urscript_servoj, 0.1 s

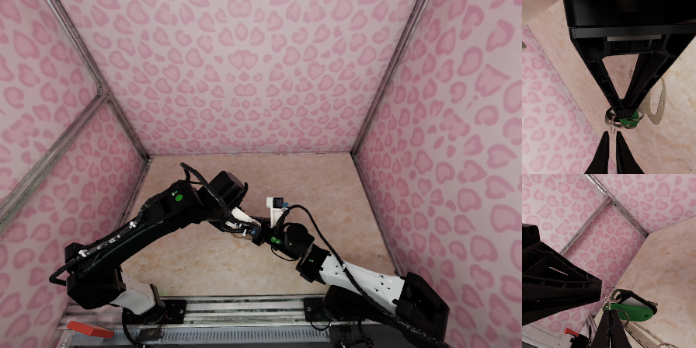R joints 52 58 25 34 -5 49, 214 -13 259, 55 83 2, 56 -35 -75, 1. L joints -58 90 103 -72 -12 72, 227 13 286, 45 -30 -84, -68 49 -54, 8. Camera -118 -65 885, 64 0 -77, -1 -100 -1
servoj([0.9011, 1.0132, 0.4425, 0.5913, -0.0814, 0.8505]) # right
rq_move(251) # right
servoj([-1.0109, 1.5662, 1.7909, -1.2545, -0.2136, 1.2506]) # left
rq_move(233) # left

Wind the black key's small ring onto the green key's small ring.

rq_move(255) # right
servoj([-1.0067, 1.5664, 1.7660, -1.2294, -0.2101, 1.2537]) # left
rq_move(232) # left
